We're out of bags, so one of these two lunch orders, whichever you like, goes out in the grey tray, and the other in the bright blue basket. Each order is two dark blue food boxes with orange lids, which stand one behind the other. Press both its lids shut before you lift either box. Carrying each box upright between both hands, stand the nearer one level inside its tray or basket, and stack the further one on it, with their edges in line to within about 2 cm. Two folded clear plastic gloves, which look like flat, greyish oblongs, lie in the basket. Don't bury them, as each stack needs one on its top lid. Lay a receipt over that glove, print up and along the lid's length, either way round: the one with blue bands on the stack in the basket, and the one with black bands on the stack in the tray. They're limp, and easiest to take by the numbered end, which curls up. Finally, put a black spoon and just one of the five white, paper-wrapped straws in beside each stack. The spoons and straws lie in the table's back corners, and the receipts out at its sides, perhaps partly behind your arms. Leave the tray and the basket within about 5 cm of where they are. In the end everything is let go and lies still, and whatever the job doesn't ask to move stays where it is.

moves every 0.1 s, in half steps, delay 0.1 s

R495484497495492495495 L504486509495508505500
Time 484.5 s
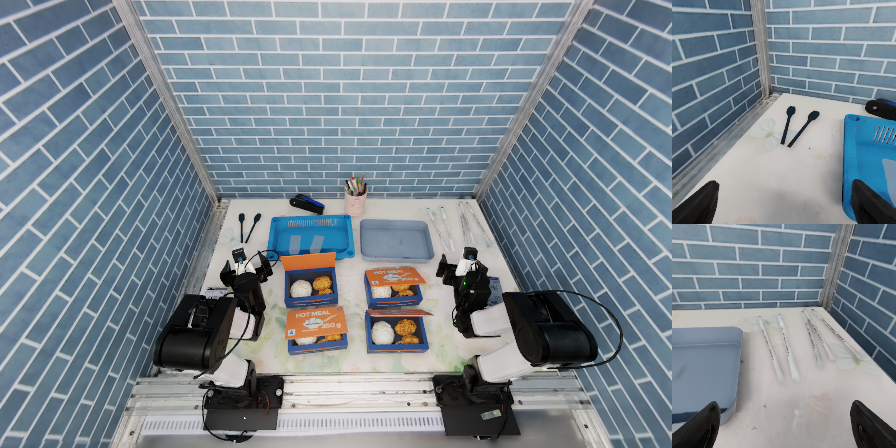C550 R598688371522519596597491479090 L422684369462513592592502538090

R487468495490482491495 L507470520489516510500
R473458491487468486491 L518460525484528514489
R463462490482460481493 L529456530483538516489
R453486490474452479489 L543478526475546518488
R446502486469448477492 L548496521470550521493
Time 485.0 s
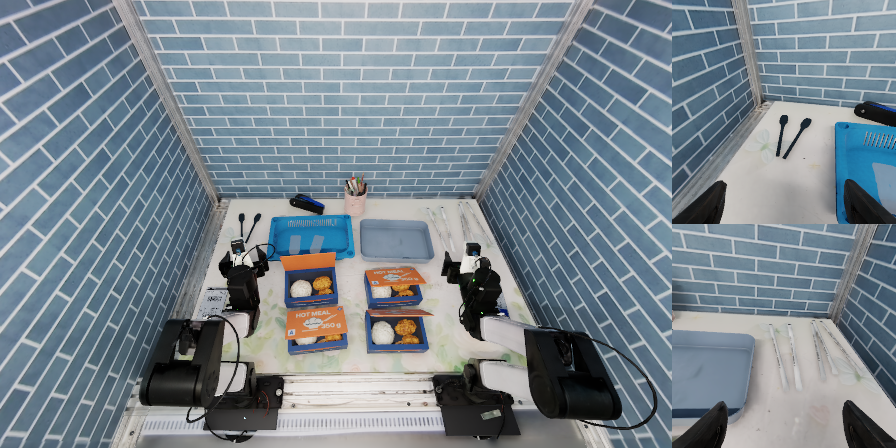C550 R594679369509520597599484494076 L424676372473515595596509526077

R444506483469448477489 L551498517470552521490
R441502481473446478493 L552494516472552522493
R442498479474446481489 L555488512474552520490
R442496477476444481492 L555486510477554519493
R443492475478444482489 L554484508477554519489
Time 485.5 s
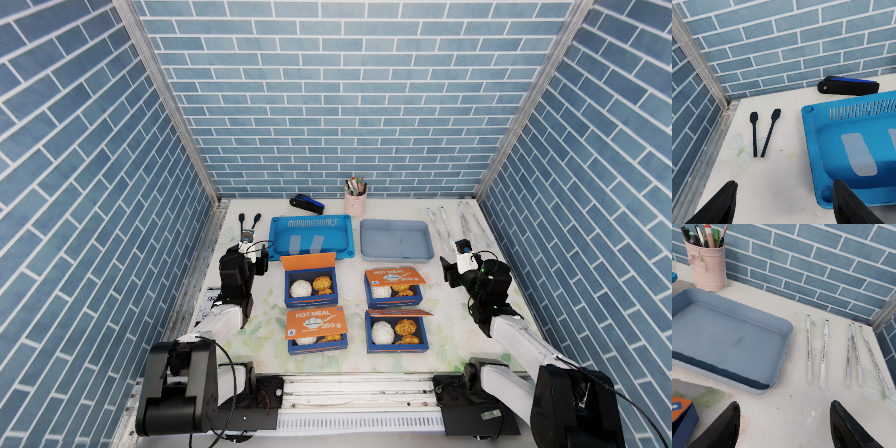C550 R586679366486535593594475524060 L431675374495529596598520499062

R441490472480444482493 L552484505479554517492
R440488470480444482489 L553482501479554517489
R440486470482444481492 L554484500479554517493
R442488468482444483489 L554488500479554517490
R441494466480444482492 L552494499479554517493
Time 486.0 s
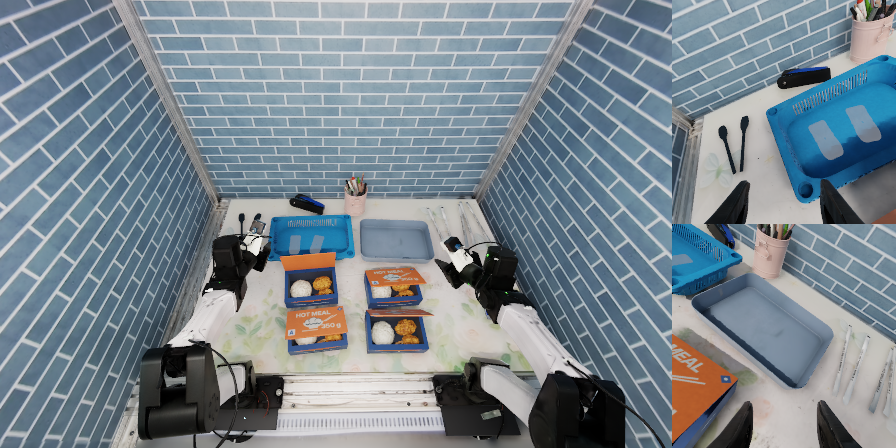C550 R577675363464547580578469554043 L439672376519541589590528467045

R441498464477444484489 L551496495477554517489
R442494462477444484492 L551494493478554515493
R442492462479444484489 L552488491479554515490
R443492458479444484493 L552490489480554513493
R443494456479444486489 L553492485478554513489
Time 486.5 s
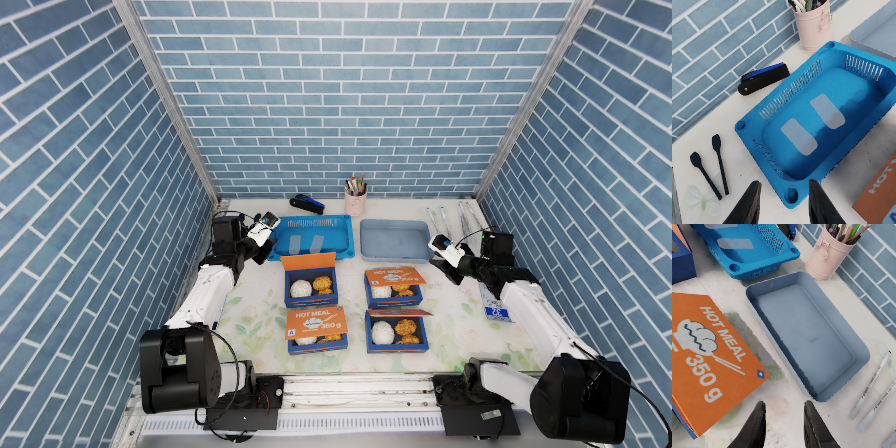C550 R568673360447562558552470580023 L447669378540556573572530437028

R446494455479444486492 L554492483478554513493
R448492453478444488490 L555492481476554512490
R449490452476444488494 L556492477476554512493
R449488450476444488494 L552492474476554512491
R451488450478446490500 L551494470477552510494
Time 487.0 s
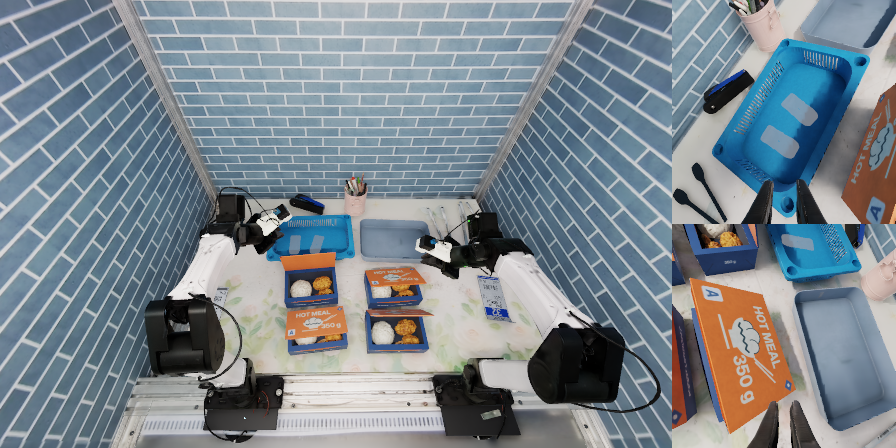C550 R560672357440572534523475594008 L454667380550567554550528418013

R465494454481460493500 L539496469480540505500
R474496456483466495496 L536496466481538503500
R480494460484472498500 L534496465481536503500
R479490468484472498500 L536490472483536502500
R482490473487480501500 L530492473486528498500
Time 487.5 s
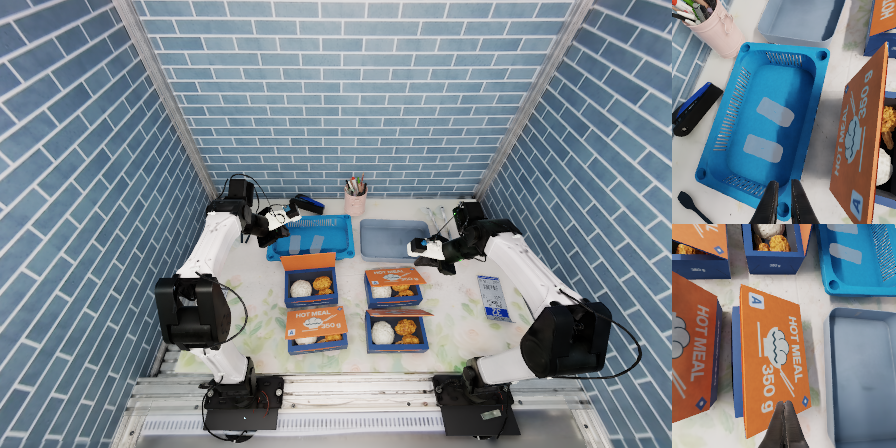C550 R554671353439578515500481598000 L459666378555576535529523407008

R488494476489486501500 L525494467486524496492
R491494477491492504500 L523494467487522495492
R492494481493494504500 L526490470487522495500
R492492483493494504500 L528488472487522495500
R491492485493494504500 L523490475489518493500
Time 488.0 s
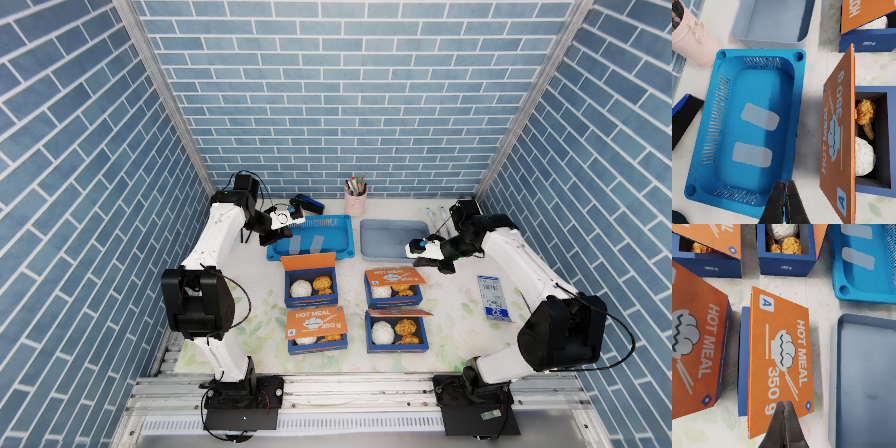C550 R554670352439579510494483598000 L462666375556579524516518403000

R491492487495496505500 L518492478491514494500
R492494490495498503500 L515494481492510492500
R496498493 L514492485494508492500
R499498498 L515490489496506491500
L515490491496506491500
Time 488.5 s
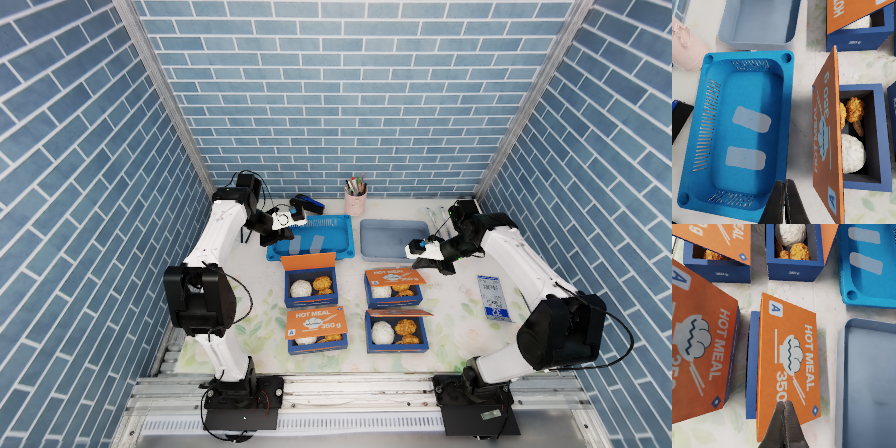C550 R553670350438578506493486599000 L463666374557580520512516402000

L512492493496504493500
L510494494497504495500
L505498495
L503500497
hold
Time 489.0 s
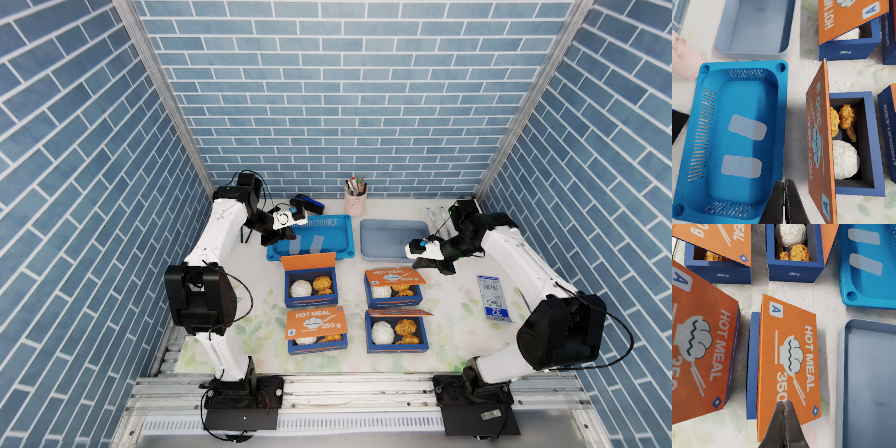C550 R553669350438578506493486599000 L465665372560578517510514401000

hold
hold
R500528506 L499530504
R501554511 L499558504
R501584511 L499584496
R503600513498502501500 L499592489
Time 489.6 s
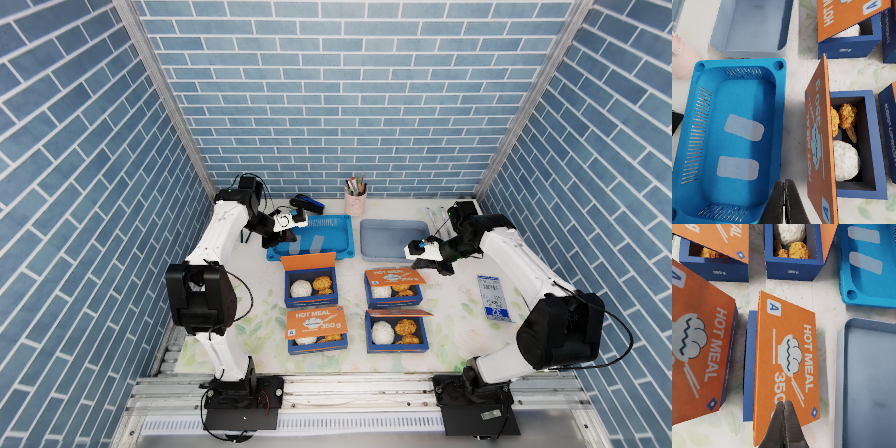C550 R553673351438578507493486599000 L465669372561578515510512401000

R503572513 L499556498508500502500
R501564502 L502528478512500501500
R499564487508500502500 L505510458516500500500
R501564480 L504508445512500501500
R502556478 L505512441510500501500
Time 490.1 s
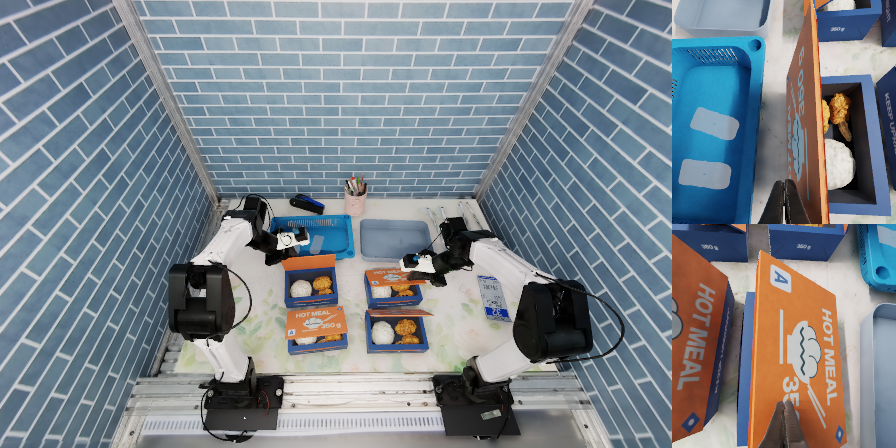C550 R552689349438578504492489599000 L466682365561578513509509401000

R500546484510502503500 L504522443510498501500
R500540484510502503500 L504528445506498502500
R502536486506502500500 L503536447506496502500
R504530493505502497500 L503544455508496502500
R503524495 L500546461506494502500
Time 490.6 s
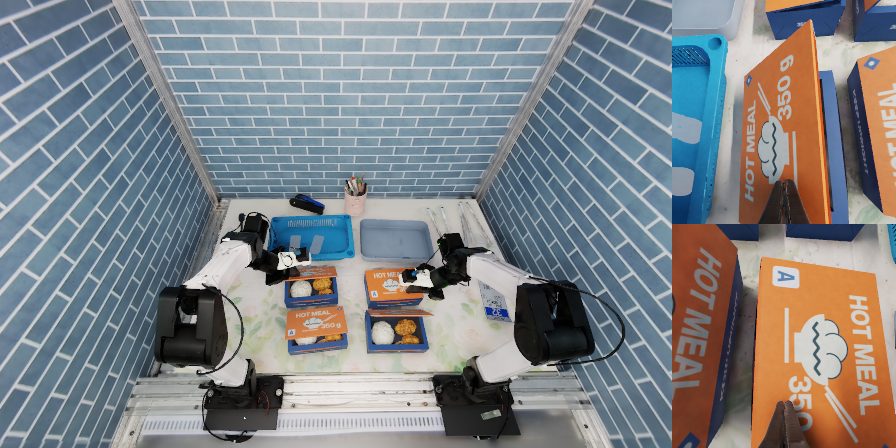C550 R553699345438578504492488599000 L467688352561578513507511401000

R507532489500504494500 L500552467506494502500
R512542487496504491500 L500556477508494502500
R512536487494504492500 L497556481505494503500
R511530488494504492500 L493550488505494505500
R509500488495504495500 L488542499504492507500
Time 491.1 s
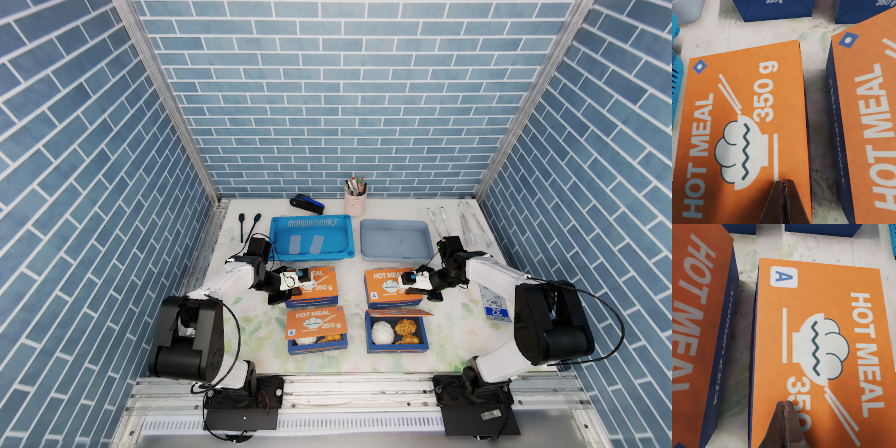C550 R553701345438578506492486599000 L468699343561578512507509401000

R508472492497504497500 L485542500501492511500
R508464494 L484538498499494510500
R503440488500504492500 L484534498499494510500
R500424477504506486500 L485534496497494512500
R496416466501506482500 L483532494497494512500
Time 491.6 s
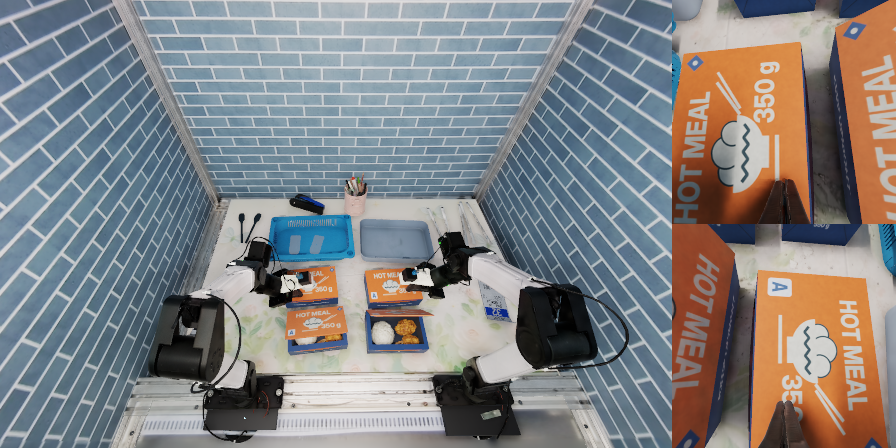C550 R552695345438578507493486599000 L468701344562577514507511401000

R498412446500512469500 L484500498499494510500
R502416430495518457500 L486468505502494507500
R508420415493522449500 L492432483504494509500
R516422413492528444500 L500398467507494512500
R527450428493530449500 L505404441504492516500
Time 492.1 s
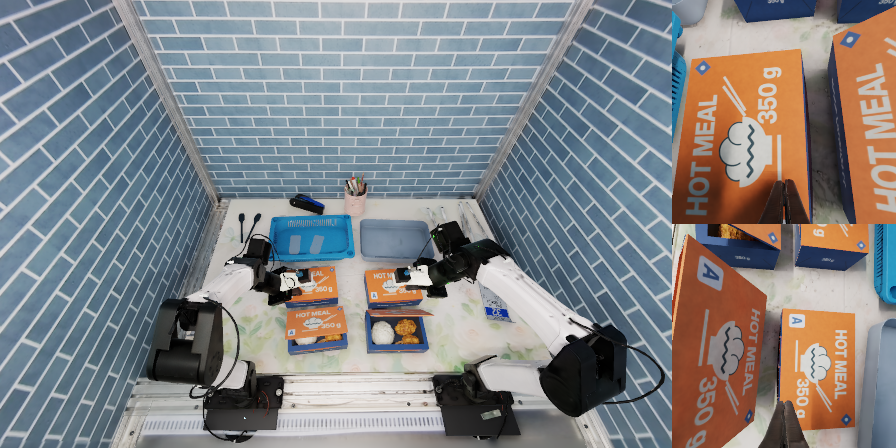C550 R547675335452587510489483598000 L469696343561578515507513401000

R535478443494530453500 L504430422497490520500
R539496454495530457500 L496462412488486524500
R534500474498524468500 L487486439487484519500
R529518491503520480500 L485482445491484520500
R526540505505516489500 L488474443494484521500
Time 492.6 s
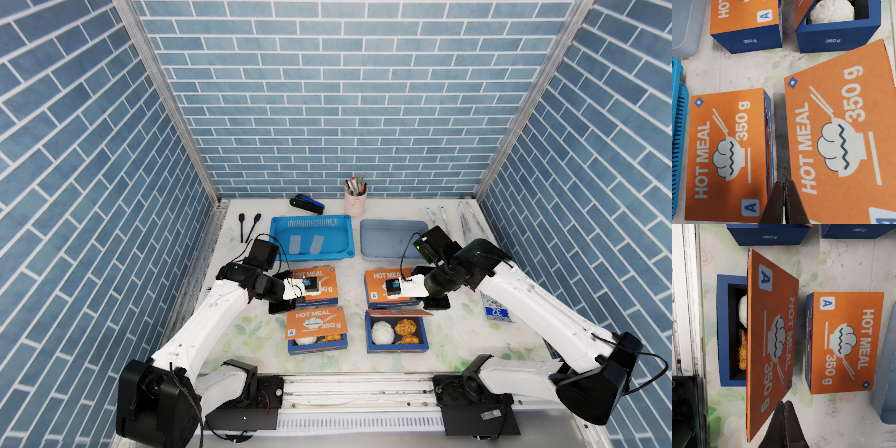C550 R547670324475596510495488599000 L473682329555582514505514401000

R521562506504512493500 L495462433498484522500
R514548508505508495500 L492468452499484518500
R508546494509506498500 L485484455499480518500
R504548476510506501500 L485498453496478522500
R508548471511506499500 L487502455499482520500
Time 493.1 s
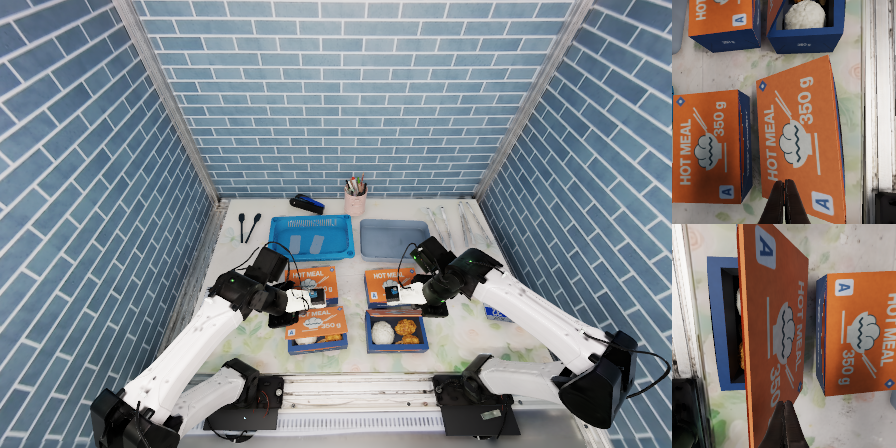C550 R549681321478597509497490600000 L475676316547587513504512401000

R507550465509506498500 L483526477503482513500
R503552464510508501500 L478554507504478509500
R505552464508508500500 L479566515504480509500
R506556470506510500500 L486576513507486506500
R501560480508510500500 L497574512510488501500
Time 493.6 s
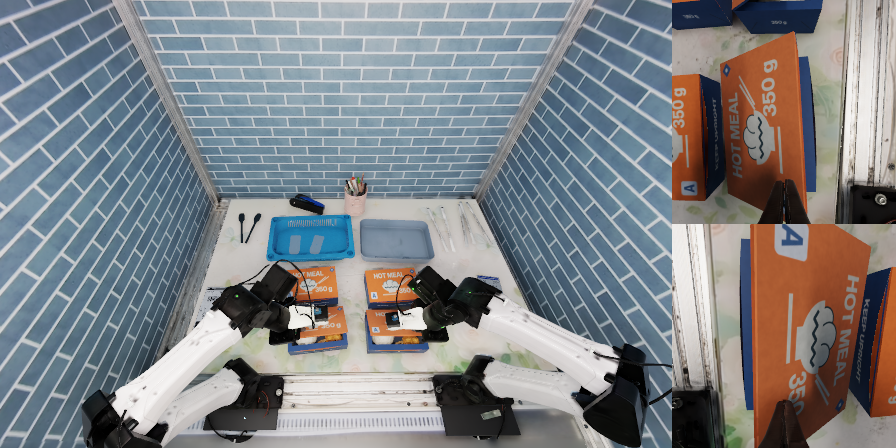C550 R550690311478597509495490599000 L474683310541590511506509401000

R502556486508510500500 L497566510513490499500
R502552492509510498500 L505560503513490499500
R501544502508510500500 L510558503515490498500
R507546504507508498500 L503558503510490501500
R514548504505508495500 L494554509507486504500
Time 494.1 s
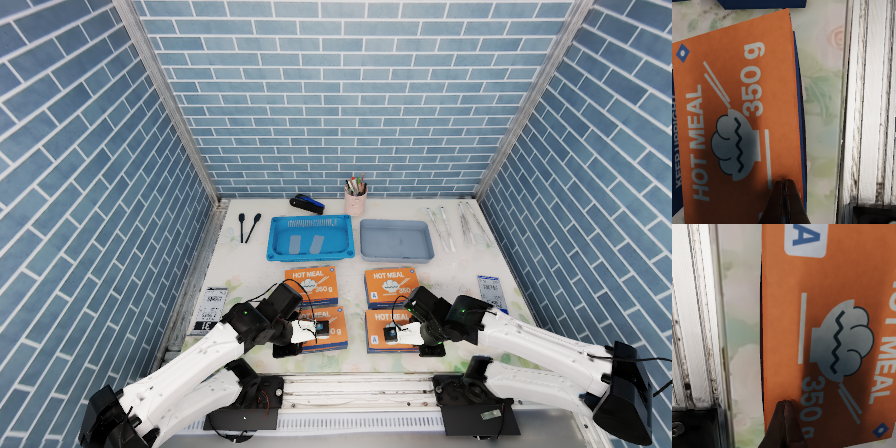C550 R550700306480598508497491600000 L474697306540591510504509400000

R513536505505506495500 L488544515507486506500
R509524506505504495500 L484544514506486508500
R508496510507506498500 L486534515507488506500
R506470516508506500500 L486528515507490506500
R504444517510506503500 L489500520510490503500
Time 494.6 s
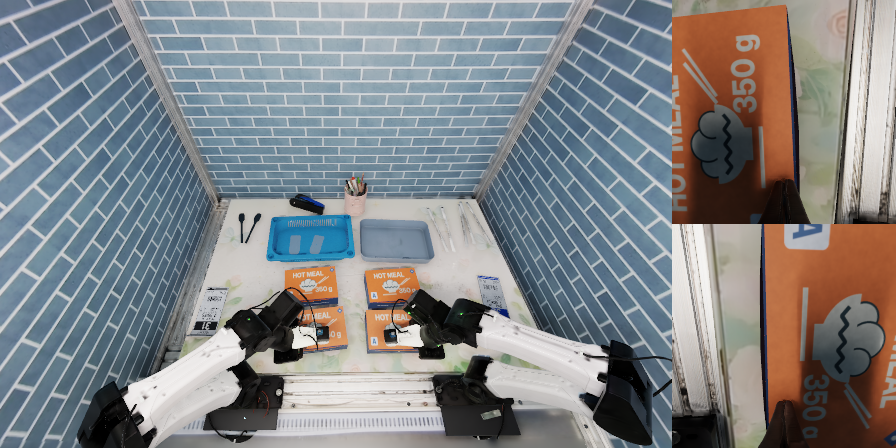C550 R550702306481598508498491600000 L474702305539591510506508401000

R501420521511506505500 L492470525513490499500
R504440516510504503500 L495460526513490499500
R512470509507504498500 L497454526513490499500
R518498503503504495500 L496462524511492499500
R515502504503504495500 L491474518510492501500
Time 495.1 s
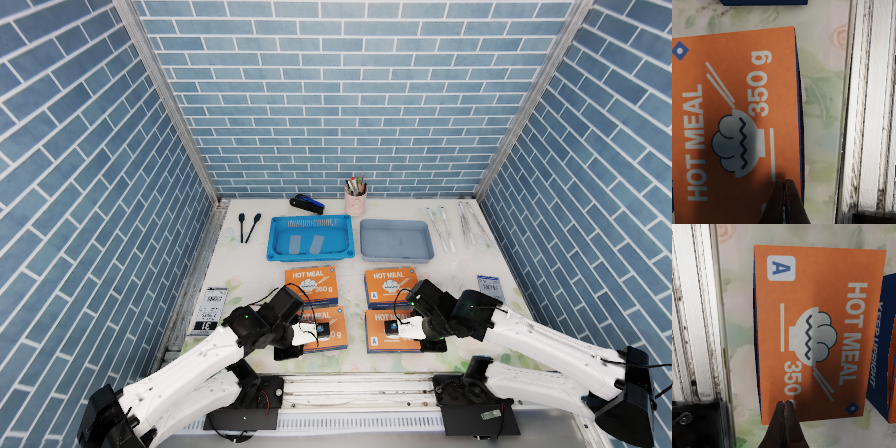C550 R549691307478597511499489599000 L475696306541590512507510401000

R513500507505504497500 L489478518510492501500
R510500509507504498500 L492478516510492501500
R508500508507502498500 L493474519511492499500
R507500506 L495474519511492499500
R503502503 L495480519510492501500
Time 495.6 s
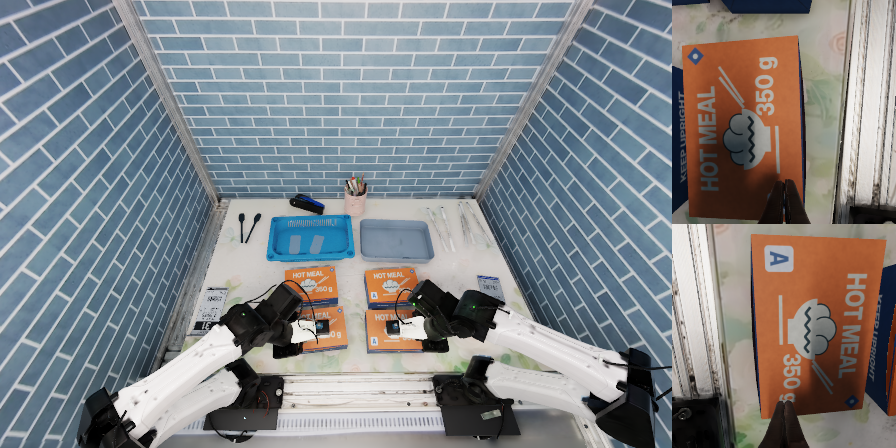C550 R550691308479597513500487599000 L474694306541590512508510401000

R502504501 L494486517508494500500
R502504501 L494492517508494500500
R501504498 L494492517508494500500
R501504498 L494492517510494501500
L496490515511494499500
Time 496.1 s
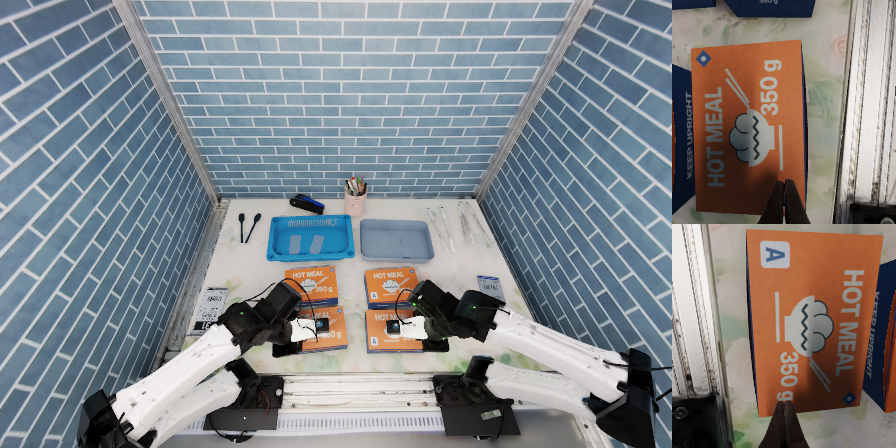C550 R550691309480597514500486599000 L474692307541590513508510401000

L496492515508494500500
L496494514506496500500
L499496510504496499500
L500498506
L501500504
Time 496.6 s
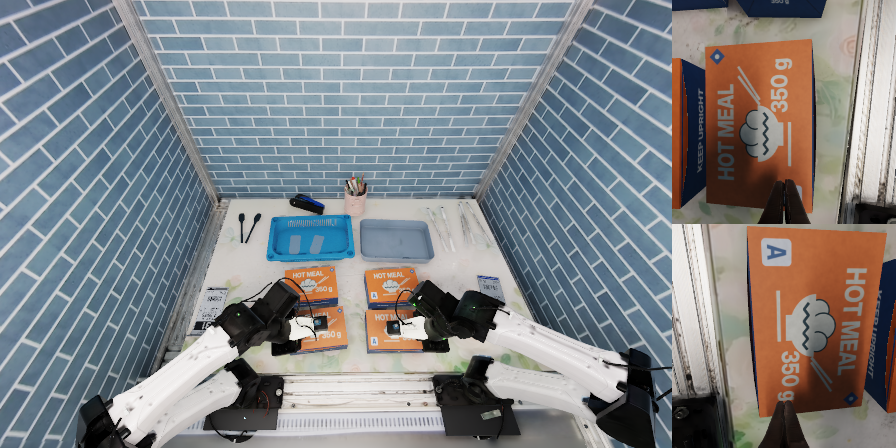C550 R551692308480597514500486599000 L473691308541590517511514402000

hold
hold
hold
hold
hold
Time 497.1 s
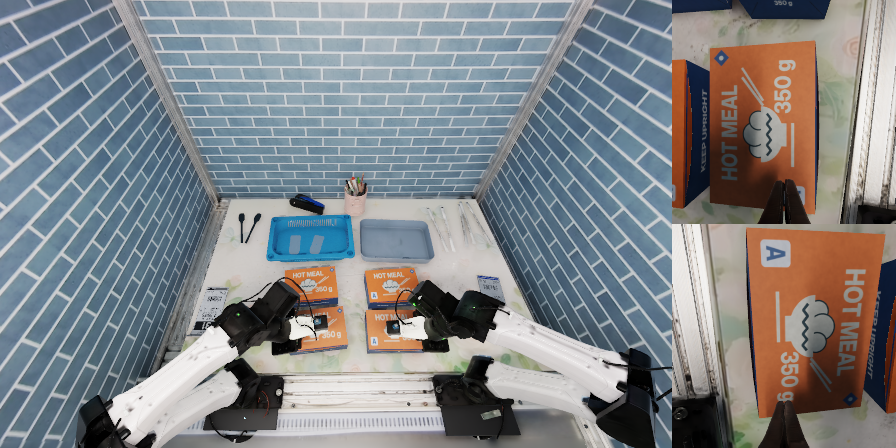C550 R550692308480597514500486599000 L474691309541589518511515402000

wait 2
L501502496
R510494517498508506500 L501504527498490501514
R522490533499516510500 L504506557496480501508
R521488532501516511500 L503504559496480499505
R518486534501512511500 L511496571499478496505
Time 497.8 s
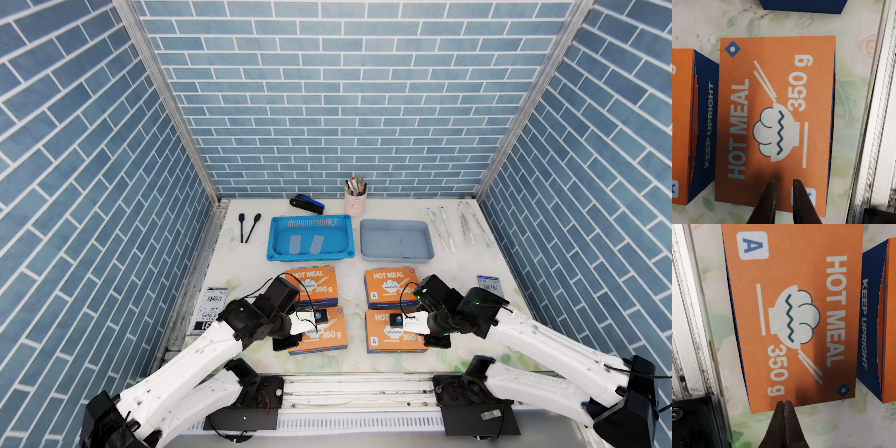C550 R553691312478596516509486599000 L473693313538591518518512402008

R520486536501512513500 L515488578502476494509
R525484546500518515500 L518484591502472492506
R526478550502518515500 L518486598502468492510
R522474551504516517500 L514492597500466494510
R519472555506516518500 L512490596500464494505
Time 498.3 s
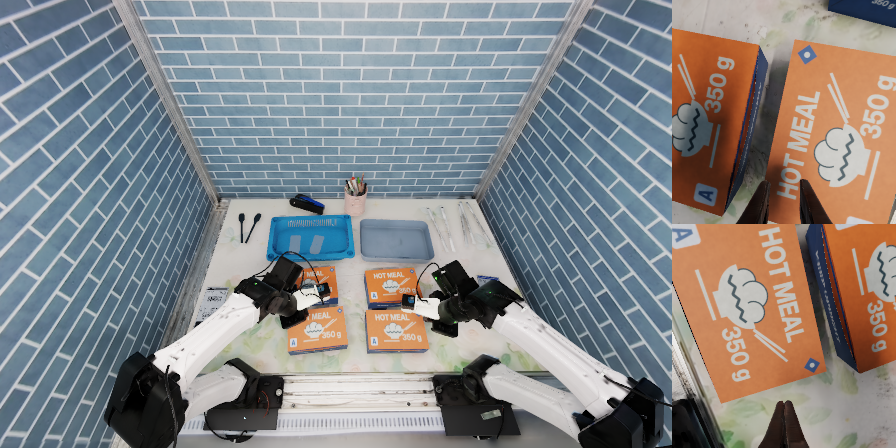C550 R561689321475595520528488595000 L474694330534591522536509407024

R518468558508516519500 L511488600502462494510
R517466560508516519500 L509492601501462496510
R517466560508516519500 L505496599499462496505
R519466563507516520500 L505496600499460498510
R521466561507518520500 L505496600499460498510
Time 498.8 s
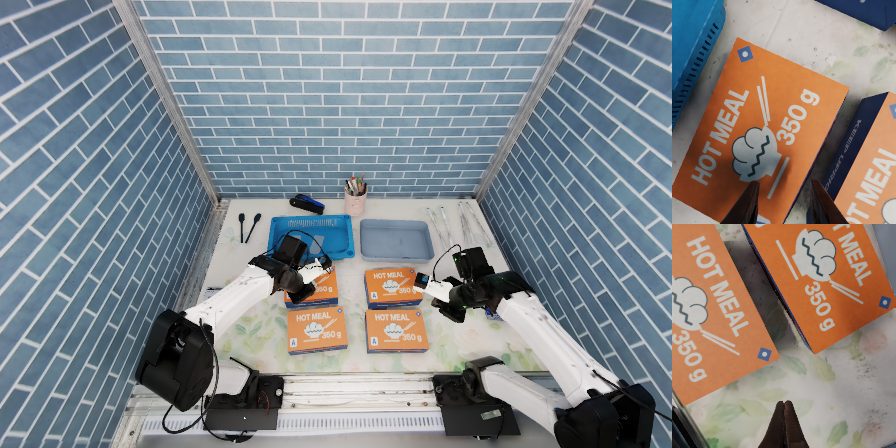C550 R567687330471592525544489589000 L475694347531591528553507416035

R521466563508518519500 L506496597499460498505
R519466563508518519500 L502498596497460497509
R521466563508518519500 L500502595497458497509
R523466564508520519500 L500504595496460499505
R524466566508522519500 L501508593494458498506
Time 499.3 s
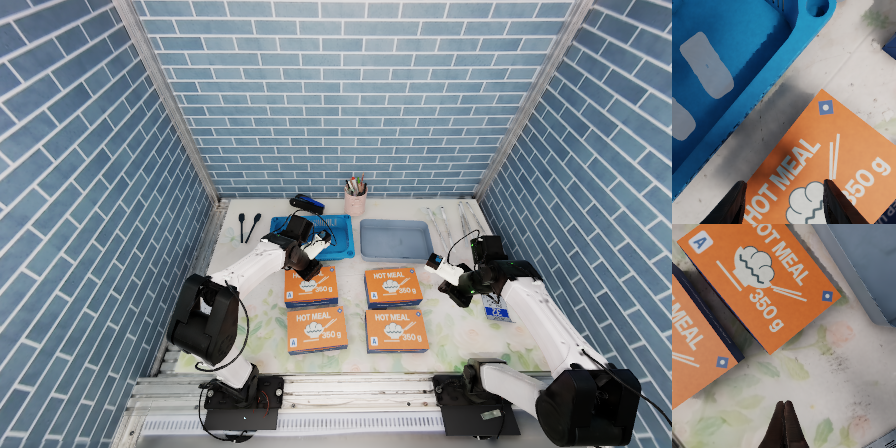C550 R575683341467588532560493580000 L477693368525591533572505431051

R524466566507524520500 L499510593494458498506
R526466567507526520500 L496512588494458498500
R524468560508524519500 L493518583492458500500
R520468557506522518500 L493524581492458500500
R519470553506520516500 L494528579489458501500
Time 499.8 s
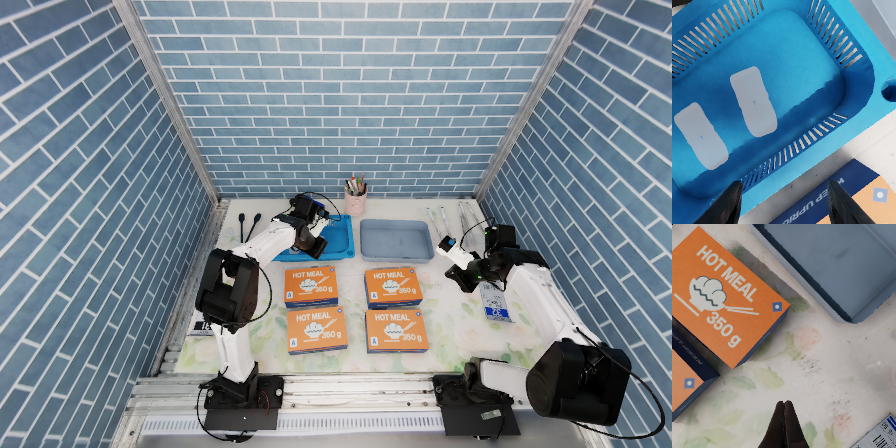C550 R580680350465585539571497570000 L479694386521590538585503447056

R512476542505514514500 L493538577489458501500
R503480528506508510500 L490542570489460501500
R497484518504504507500 L489544557489462501500
R498484516505502505500 L487540542489468501500
R498484514503502505500 L488544522491478504500
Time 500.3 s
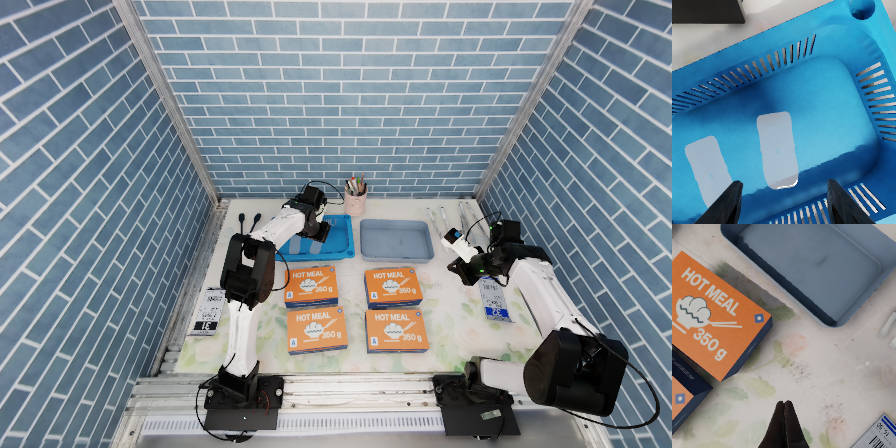C550 R582679355464583542576499565000 L480698402514590540594500466056

R498486514 L488546507491484504500
R499488512 L490548499493488504500
R498494506 L491548502493490504500
L491548502495492505500
L492550500495494505500
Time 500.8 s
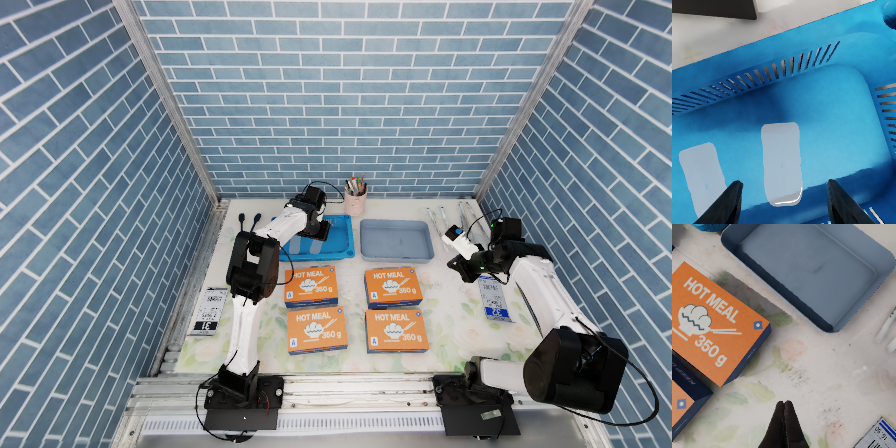C550 R582677356463582544576500565000 L479702405512591539596499473056

L492548500495494503500
L492550498495494505500
L490550497493494504500
L491548496493494504500
L489542493493494504500
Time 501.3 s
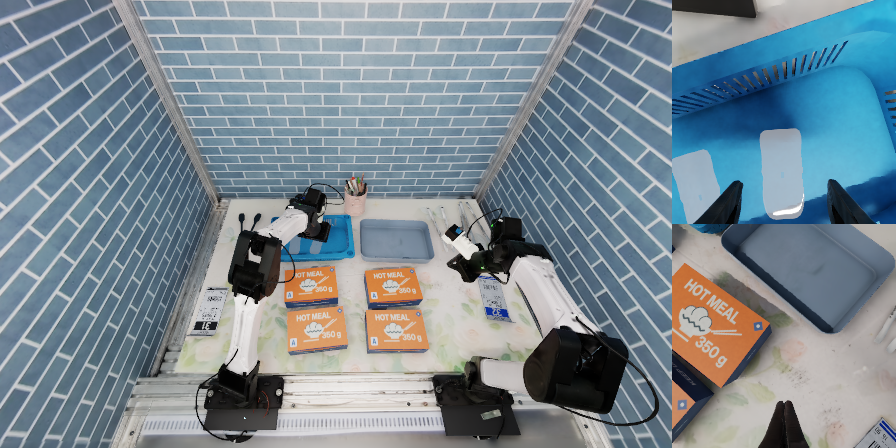C550 R582677356463582544576500564000 L479705406512591540596499473056

L489536493495494505500
L490534491495496505500
L490534491493496504500
L492532492493496504500
L491528494495496505500
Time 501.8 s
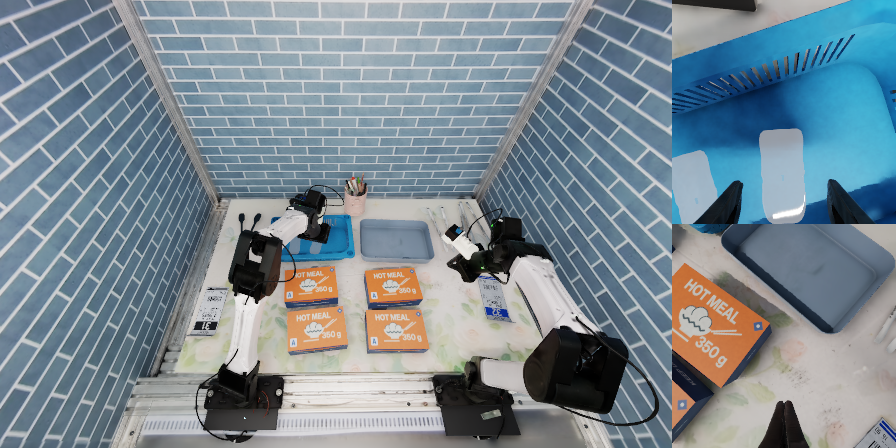C550 R582677356463582544576500564000 L479707405511591540596499474056

L493520494495496503500
L495510497
hold
hold
hold
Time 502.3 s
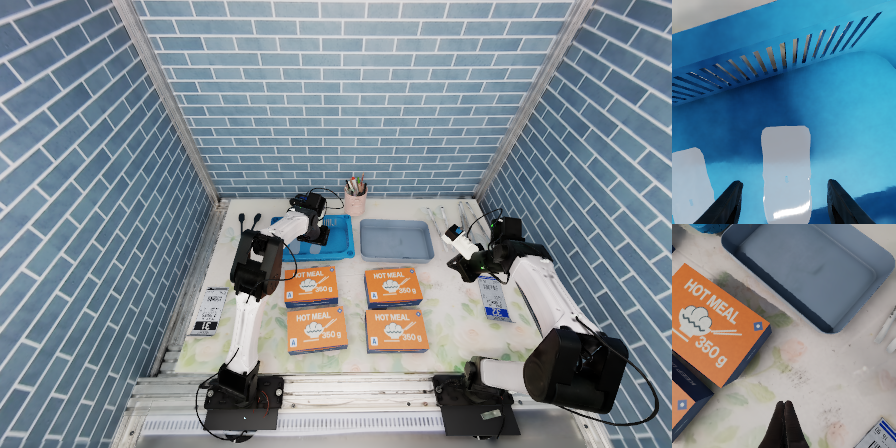C550 R582677356463582544576500564000 L478710405509592538597500476056

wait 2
L504512499
L507526498
L507532498
L507534498
L508526500
L510520503
L509510504
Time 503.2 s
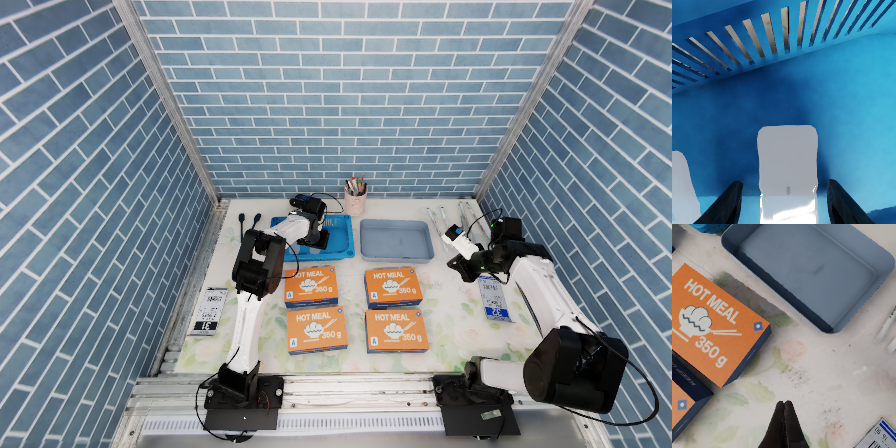C550 R582677356463582544576500564000 L478715404509593536597500476056

L508508502
L508506500
L507506498
L507506498
L507508496
